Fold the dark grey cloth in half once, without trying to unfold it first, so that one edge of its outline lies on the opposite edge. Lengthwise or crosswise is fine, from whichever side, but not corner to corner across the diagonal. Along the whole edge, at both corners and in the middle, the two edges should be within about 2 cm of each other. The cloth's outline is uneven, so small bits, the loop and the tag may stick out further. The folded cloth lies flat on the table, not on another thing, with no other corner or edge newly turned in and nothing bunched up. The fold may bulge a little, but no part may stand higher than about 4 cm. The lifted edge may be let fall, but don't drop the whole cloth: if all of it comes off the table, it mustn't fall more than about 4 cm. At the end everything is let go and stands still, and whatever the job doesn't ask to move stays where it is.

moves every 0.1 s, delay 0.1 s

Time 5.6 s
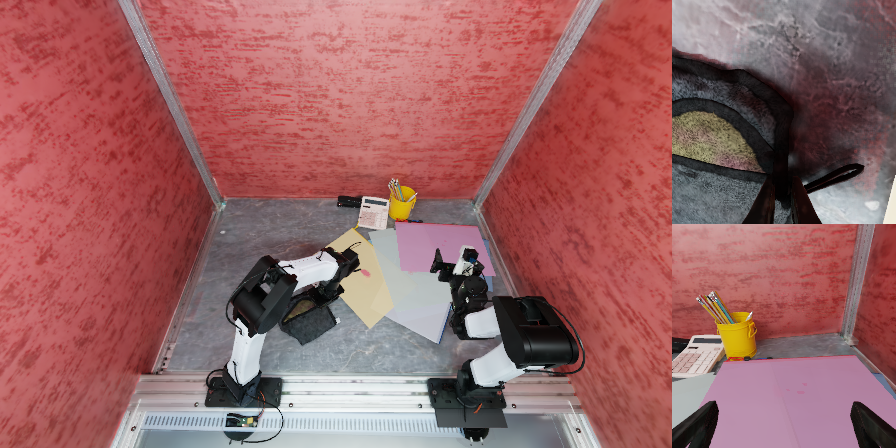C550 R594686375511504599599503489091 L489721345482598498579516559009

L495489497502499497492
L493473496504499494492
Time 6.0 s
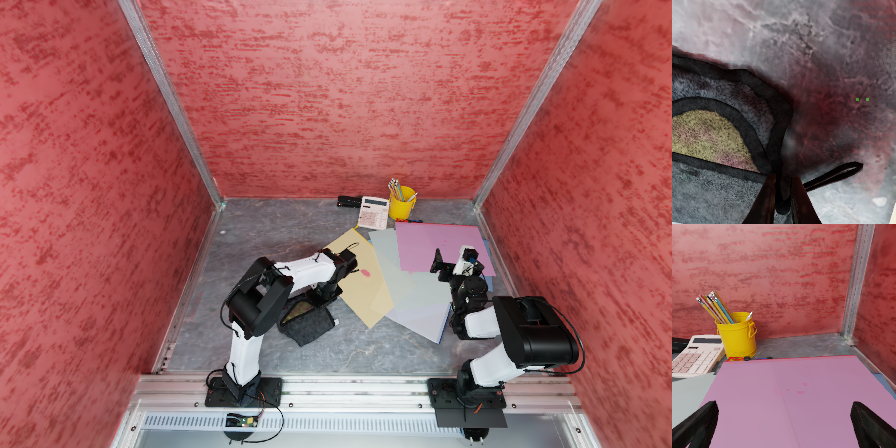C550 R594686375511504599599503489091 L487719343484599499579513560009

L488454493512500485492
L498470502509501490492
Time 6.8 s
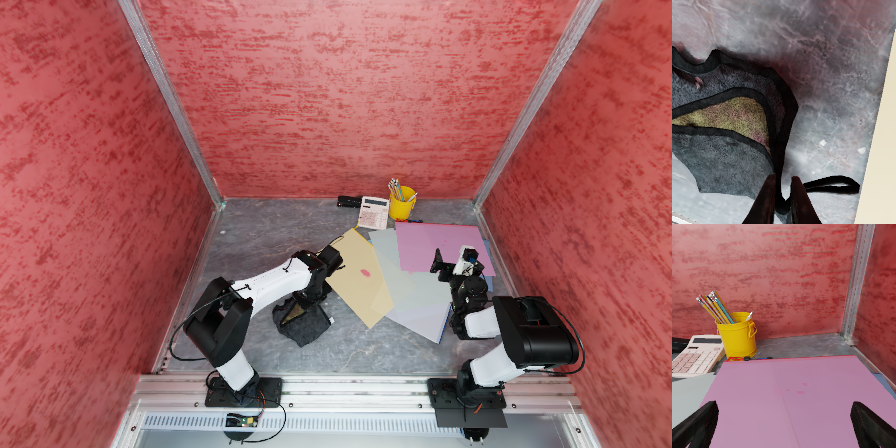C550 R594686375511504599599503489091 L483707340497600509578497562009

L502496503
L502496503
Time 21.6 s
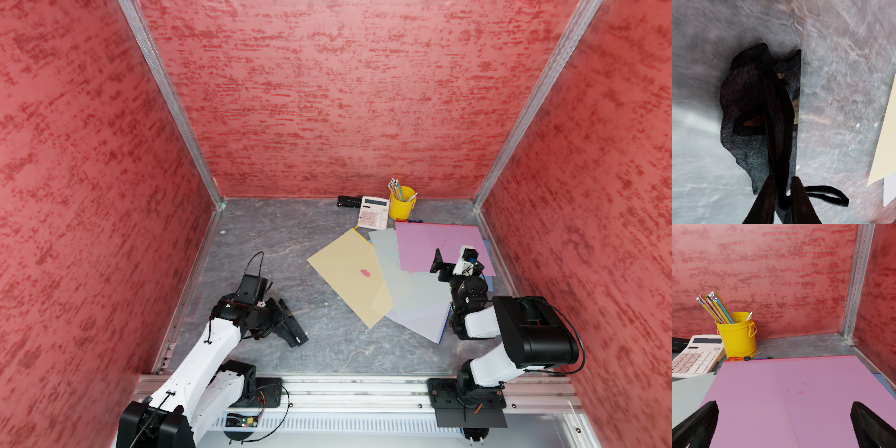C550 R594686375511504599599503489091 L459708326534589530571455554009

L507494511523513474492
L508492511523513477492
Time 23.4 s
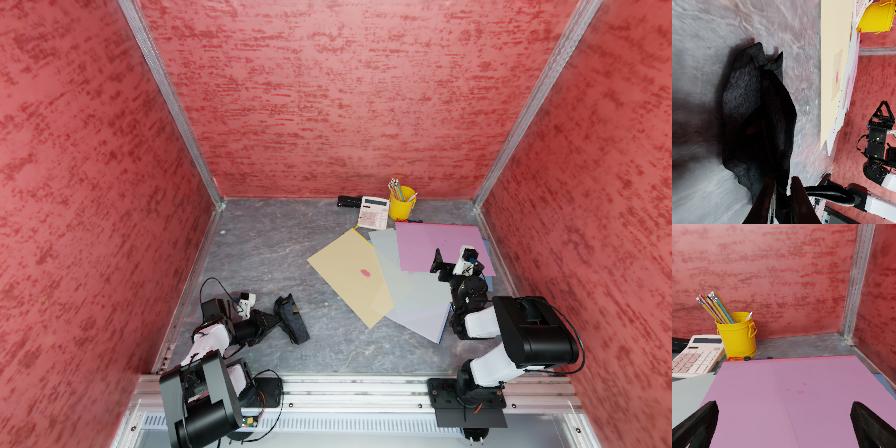C550 R594686375511504599599503489091 L457711328573552545546414523009

hold
hold
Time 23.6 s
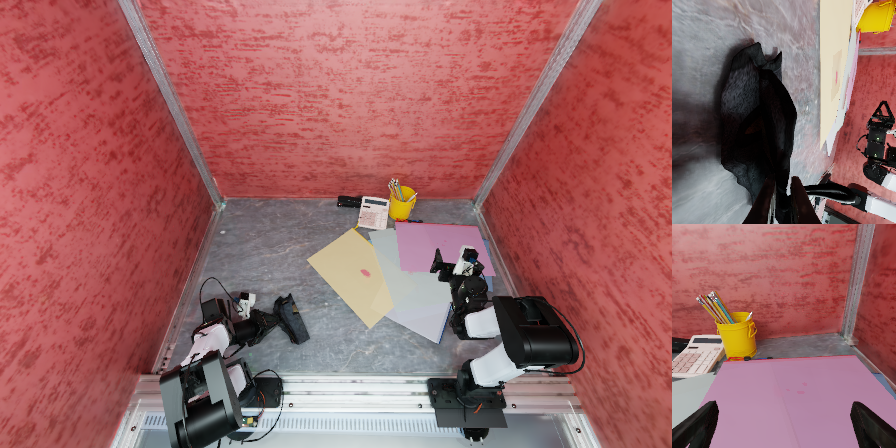C550 R594686375511504599599503489091 L457711328573551546546414523009

hold
hold
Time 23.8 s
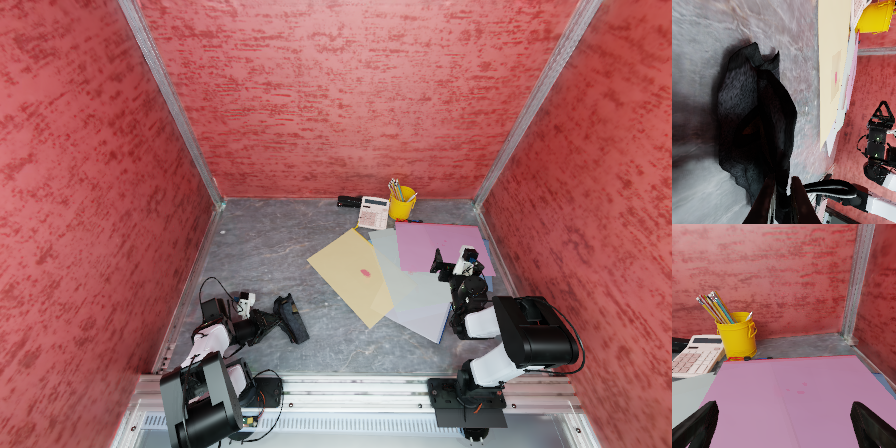C550 R594686375511504599599503489091 L457711328572551546546414522009

hold
L498502499499500501520
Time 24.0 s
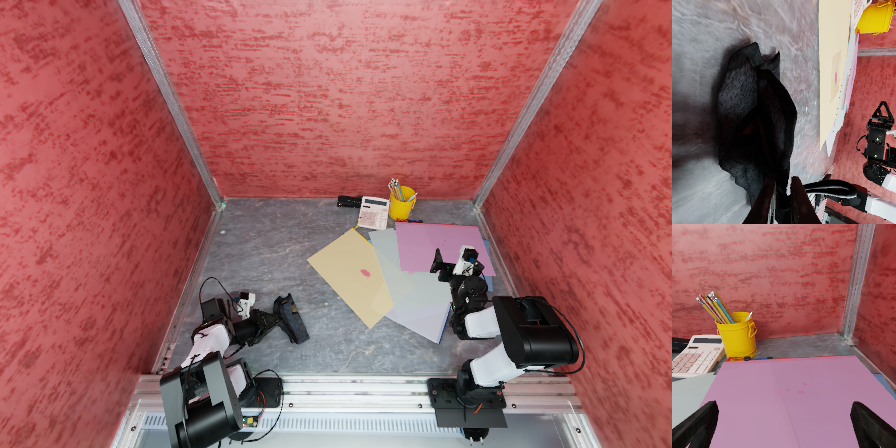C550 R594686375511504599599503489091 L457711328572551546546414523009

L496504499499500502520
L492503496497500505516
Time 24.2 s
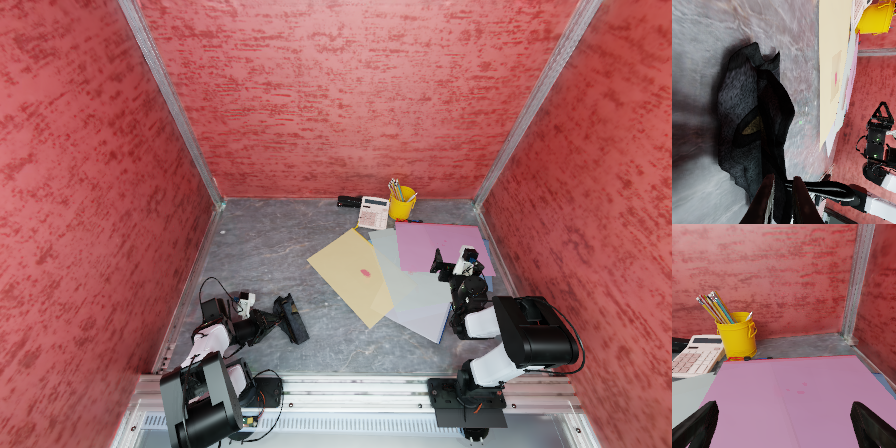C550 R594686375511504599599503489091 L457711328573551546546414523019

L489502495496500507500
L485495493493500514500
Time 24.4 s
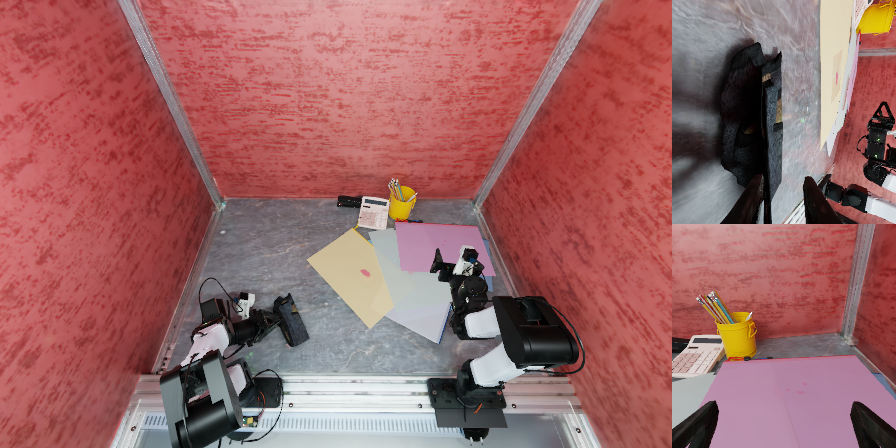C550 R594686375511504599599503489091 L456711328572552546547415524027

L484491490490501520500
L487478489488501525500
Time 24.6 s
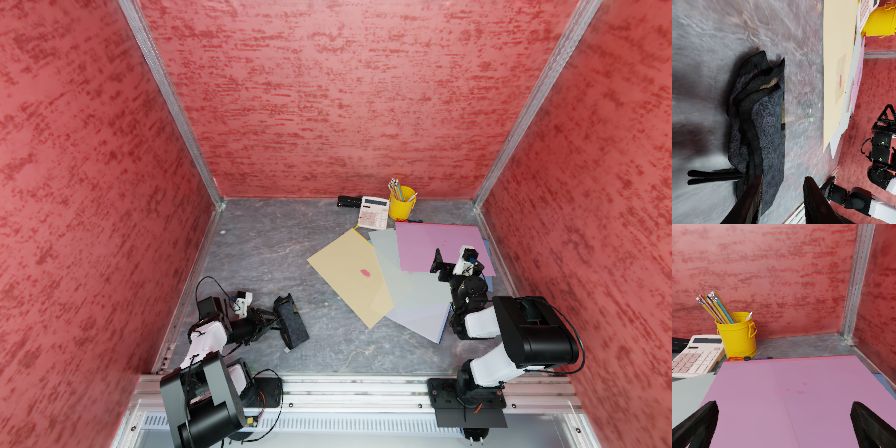C550 R594686375511504599599503489091 L454709328568557546551418525027

L490472488484501526500
L495483486484499518500
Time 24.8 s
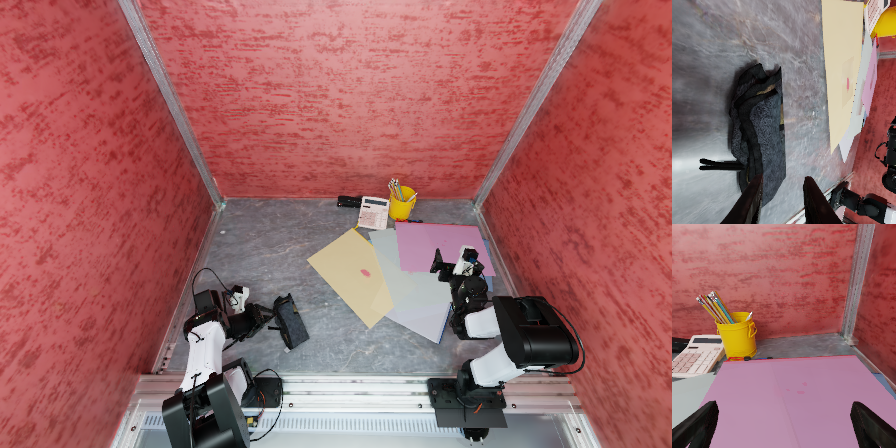C550 R594686375511504599599503489091 L452705329563563545559423525027

L493499486485496510500
L493512485486495505500
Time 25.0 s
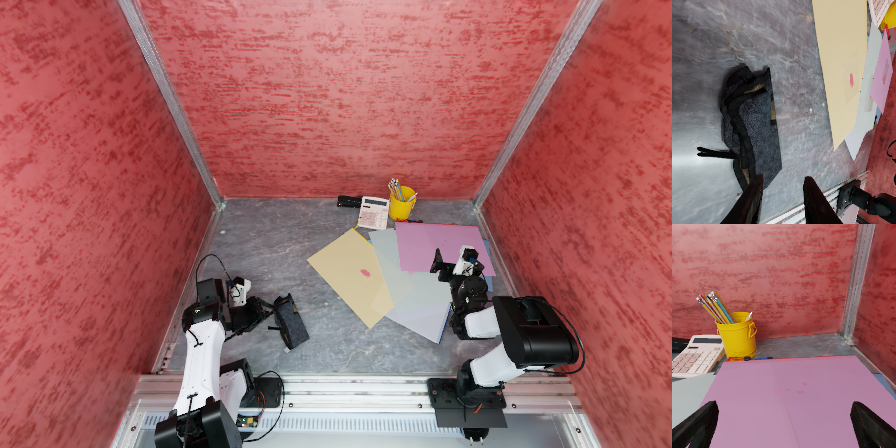C550 R594686375511504599599503489091 L453698328556572541569432525027

L494511489490497504500
L495508493494498503500
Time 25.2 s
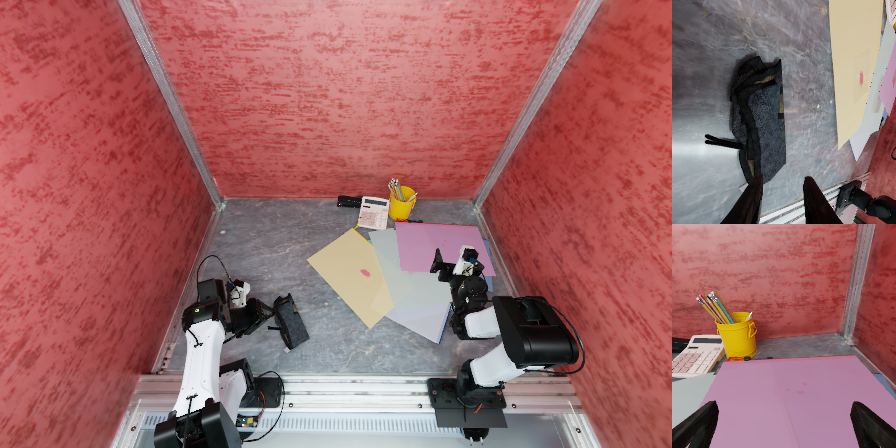C550 R594686375511504599599503489091 L453699327555574538569434530027

L496506495495498503500
L497504497497499502500
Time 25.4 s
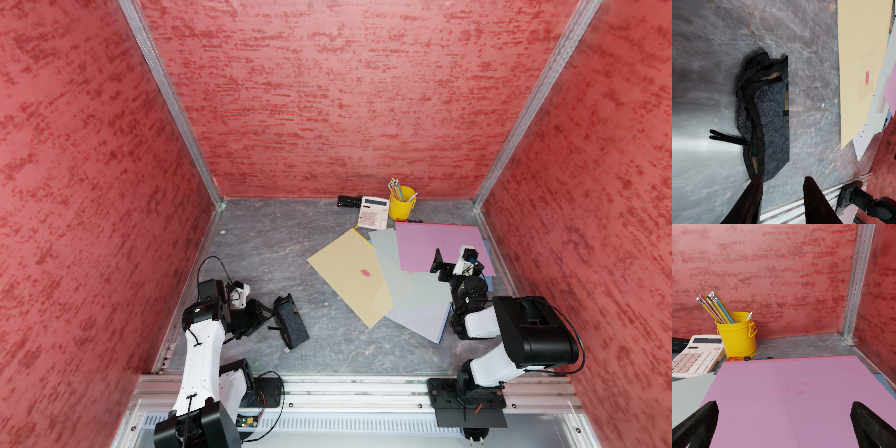C550 R594686375511504599599503489091 L452700326554576537569435532027

L498503498
hold
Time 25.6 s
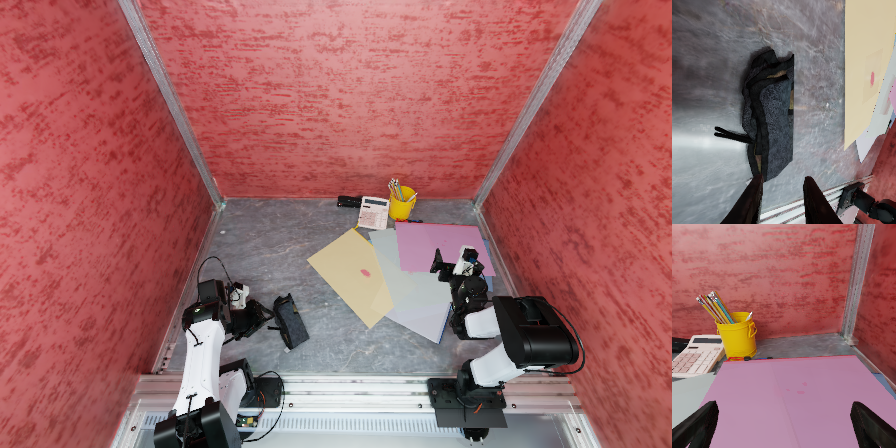C550 R594686375511504599599503489091 L452701325553577536570437534027

hold
hold
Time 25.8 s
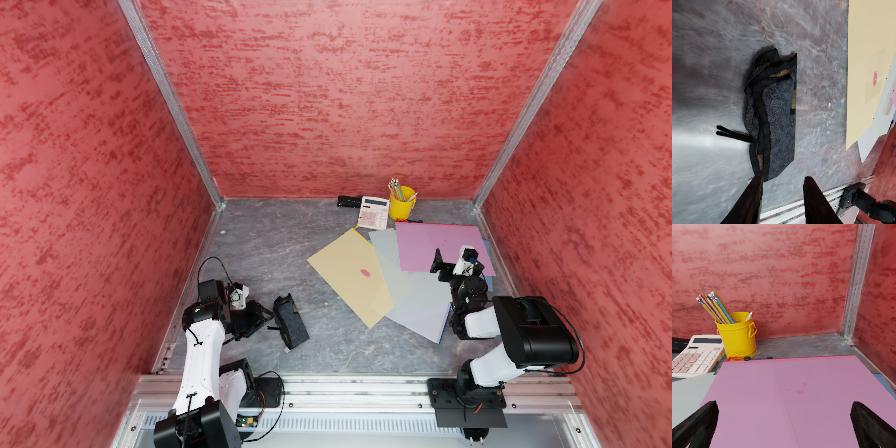C550 R594686375511504599599503489091 L451701325552578535570437535027

hold
hold
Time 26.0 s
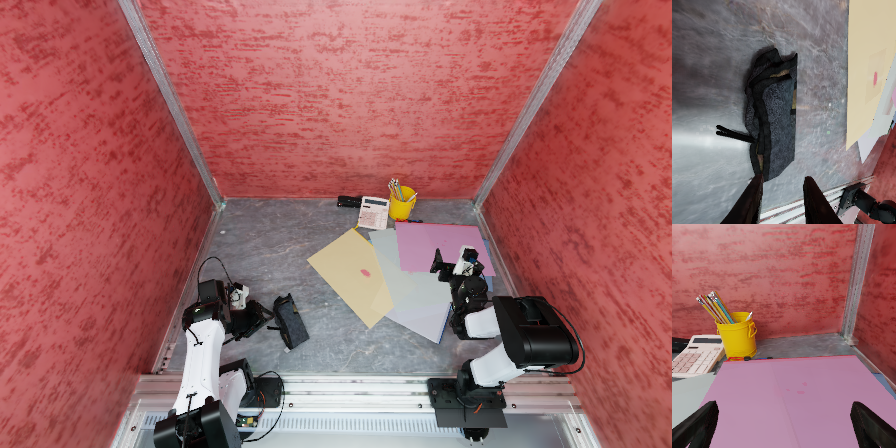C550 R594686375511504599599503489091 L451701325552578535570438535027

hold
hold
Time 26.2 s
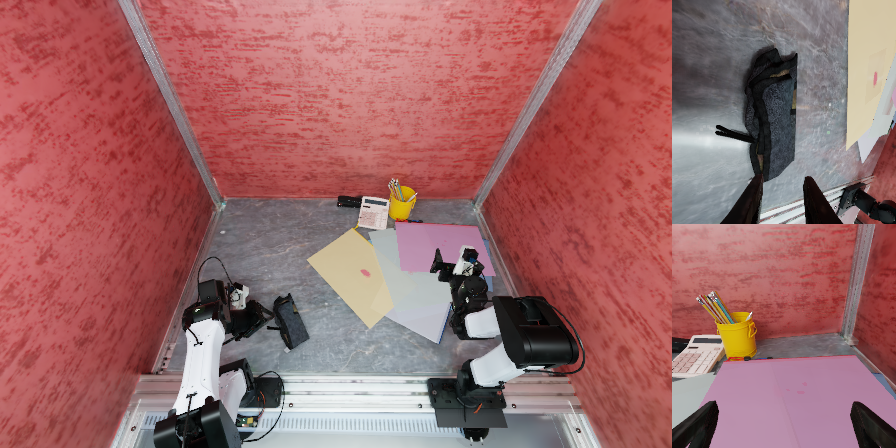C550 R594686375511504599599503489091 L451701325552578535570438535027

hold
hold
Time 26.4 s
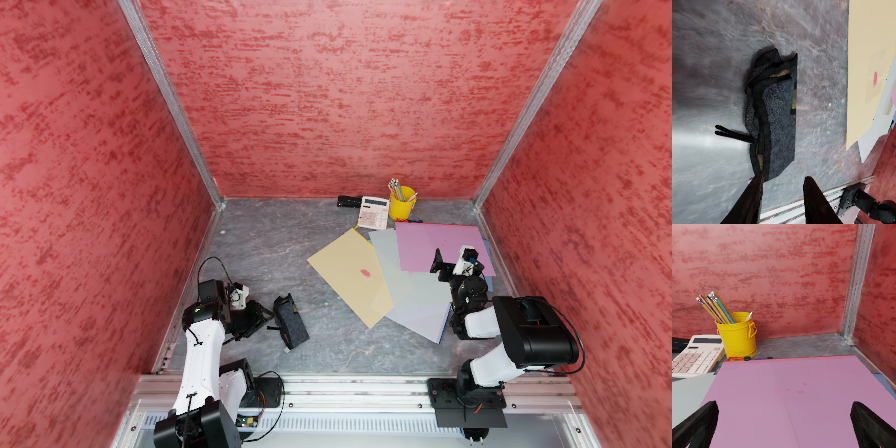C550 R594686375511504599599503489091 L451701325552578535570438535027

hold
hold
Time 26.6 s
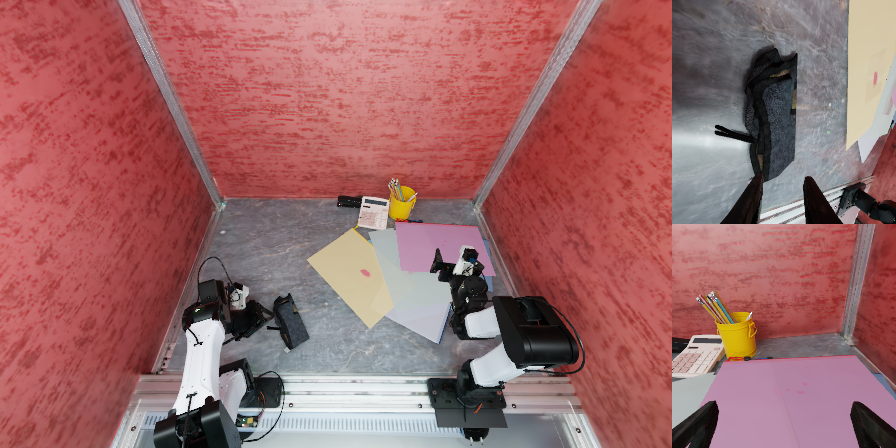C550 R594686375511504599599503489091 L451701325552578535570438535027

hold
hold
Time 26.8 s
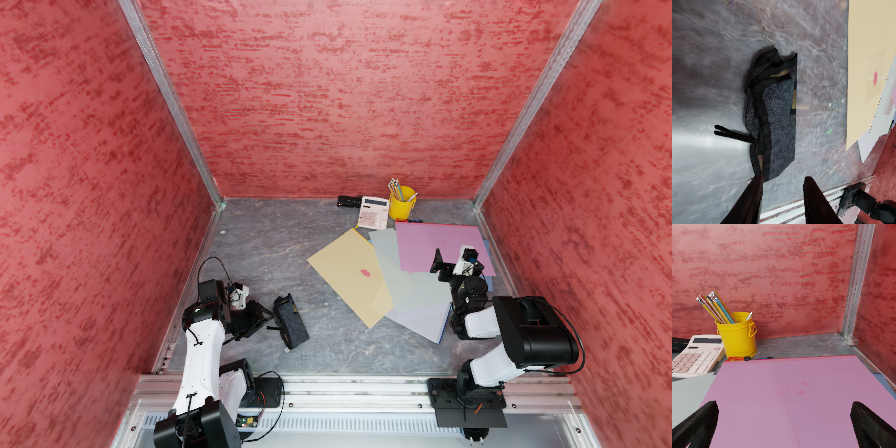C550 R594686375511504599599503489091 L451701325552578535570438534027

hold
hold
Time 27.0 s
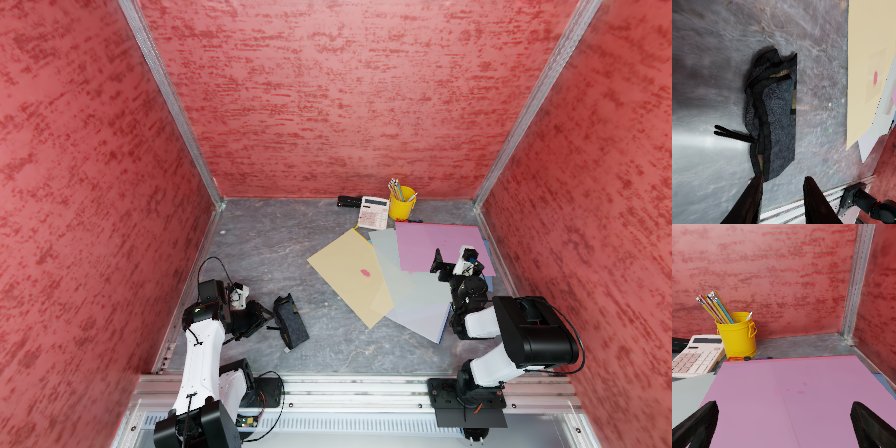C550 R594686375511504599599503489091 L451701325552578535570438534027

done
